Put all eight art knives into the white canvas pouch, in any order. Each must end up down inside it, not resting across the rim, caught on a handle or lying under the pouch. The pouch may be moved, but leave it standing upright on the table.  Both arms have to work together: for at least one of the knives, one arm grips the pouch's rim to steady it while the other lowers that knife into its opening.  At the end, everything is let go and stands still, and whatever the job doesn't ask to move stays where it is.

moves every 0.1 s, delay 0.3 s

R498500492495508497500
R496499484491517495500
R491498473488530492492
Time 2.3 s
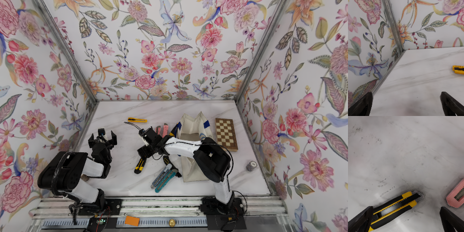C550 R459705355449580532570516570096 L396687374463508592591524535096

R489498465486541489492
R494500459490551488475
R502504457494558486479
R511505458502560488486
R514503461509560490500
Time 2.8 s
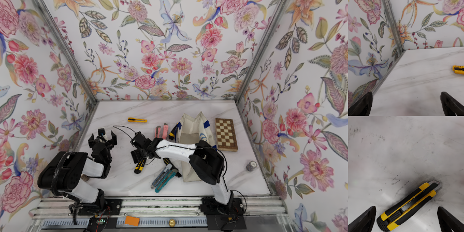C550 R450704344464587533587519545078 L396687374463508592591524535096

R518501471514551493500
R518497481517543495500
R521495496514530495500
R520493506511519496500
R520493511508511495500
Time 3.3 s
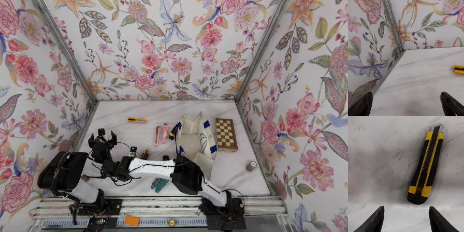C550 R445706324494587548599512489065 L396687374463508592591524535096

R515493510506507496500
R512494508505504496500
R510494508505503496500
R508495507504502497500
R505496505503501498500
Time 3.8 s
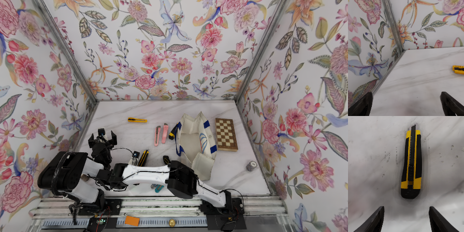C550 R448706323503584554596512475065 L396687374463508592591524535096

R502498503
hold
hold
hold
R499502499
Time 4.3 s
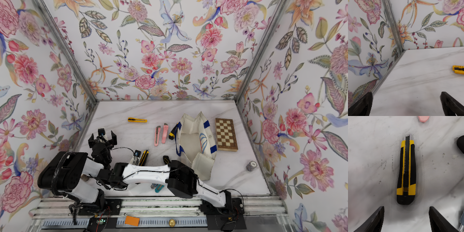C550 R450704325507582557596511474065 L396687374463508592591524535096

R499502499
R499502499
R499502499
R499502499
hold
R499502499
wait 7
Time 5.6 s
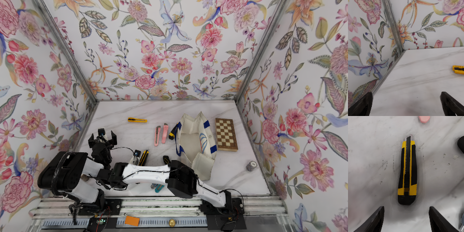C550 R450704326506582557596511474065 L396687374463508592591524535096

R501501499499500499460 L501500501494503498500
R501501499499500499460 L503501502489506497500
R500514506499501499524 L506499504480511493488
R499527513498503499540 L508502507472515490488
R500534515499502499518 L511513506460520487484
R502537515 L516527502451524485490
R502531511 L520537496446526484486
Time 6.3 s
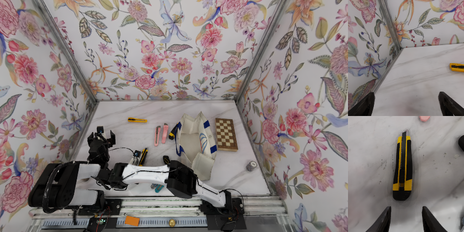C550 R449709327508582556596510472066 L395681377471521593594524524082

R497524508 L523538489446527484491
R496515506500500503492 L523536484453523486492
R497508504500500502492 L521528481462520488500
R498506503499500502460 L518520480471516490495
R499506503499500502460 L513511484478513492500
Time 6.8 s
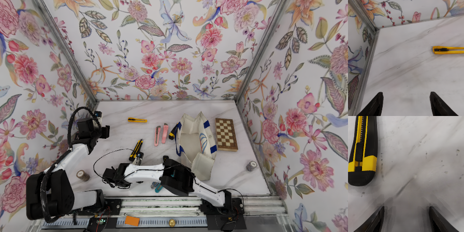C550 R451718330510582556596508472059 L398685382499569572599512490064

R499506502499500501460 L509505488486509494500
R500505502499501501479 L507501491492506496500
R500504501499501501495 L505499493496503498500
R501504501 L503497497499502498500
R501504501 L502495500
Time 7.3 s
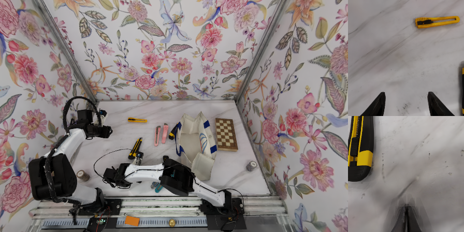C550 R450719331508582557596510472000 L401689378512583555597501477060

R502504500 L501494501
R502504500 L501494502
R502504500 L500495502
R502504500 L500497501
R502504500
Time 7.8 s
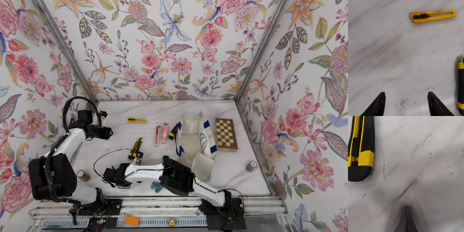C550 R450719331508582557596510472000 L402689377514584553597499476060

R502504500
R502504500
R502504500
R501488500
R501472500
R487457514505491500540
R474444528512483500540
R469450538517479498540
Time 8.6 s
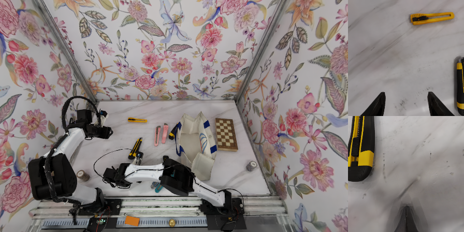C550 R450718331508583556596509472007 L402689377514583553597499476060

R469458544520480497531
R478469533517486498523
R486477520513491498508
R491483509509495499500
R494486504507498500500
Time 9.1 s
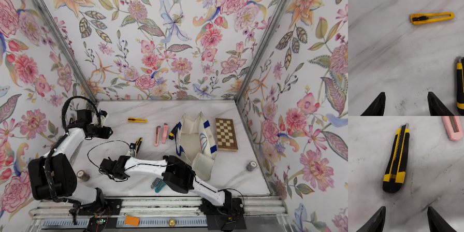C550 R442708342498576565599510492068 L402689377514583553597499476060

R495487503506499500500
R496488502505499500500
R496489502504500501500
R497491502503500501500
R498493500
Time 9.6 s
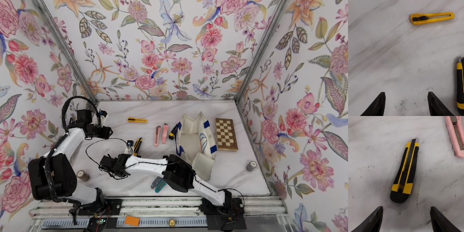C550 R440706345496572569600509496069 L402689377514583553597499476060

R499497499
R499499498
R499499498
hold
hold
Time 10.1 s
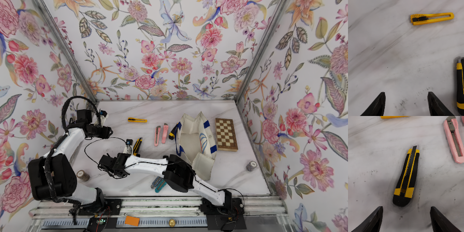C550 R440704346496570571599509496069 L402688377514583553597499476060

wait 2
R495514508500502500500
R490528516500505501500
R492539519500504500500
R500545520499503499500
R505537520
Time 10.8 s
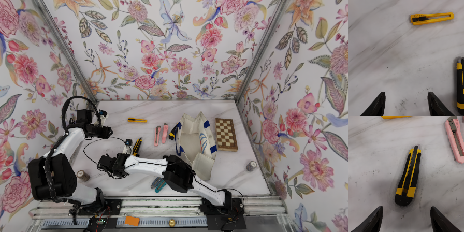C550 R436707346495570571599510496069 L402688377514583553597499476060

R503530519
R500522512500501501493
R501517506499500500493
R502513503
R503510502
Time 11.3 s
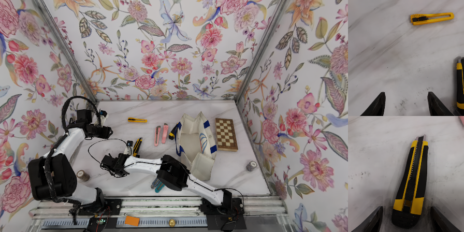C550 R436717352497570572599510494064 L402688377514583553597499476060

R504511502
R504511502
R504510501498501499460
R504510501498501499460
R503509500498500499460
